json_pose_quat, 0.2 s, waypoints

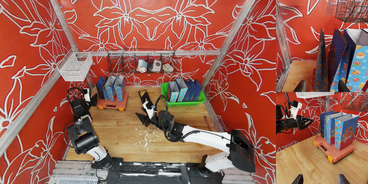R 240 100 273, 58 81 -14, 80 -59 -8, 50. L 408 470 220, 99 -5 -9, -5 -100 3, 43. Camera -151 72 881, 67 6 -74, 7 -100 -2
{"right": {"position": [0.240, 0.100, 0.273], "rotation": [0.323, -0.683, -0.318, -0.572], "gripper": 0.050}, "left": {"position": [0.408, 0.470, 0.220], "rotation": [0.027, 0.738, -0.010, 0.675], "gripper": 0.043}}

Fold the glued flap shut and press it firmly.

{"right": {"position": [0.239, 0.101, 0.273], "rotation": [0.320, -0.686, -0.319, -0.571]}, "left": {"position": [0.408, 0.470, 0.218], "rotation": [0.025, 0.738, -0.008, 0.674], "gripper": 0.044}}
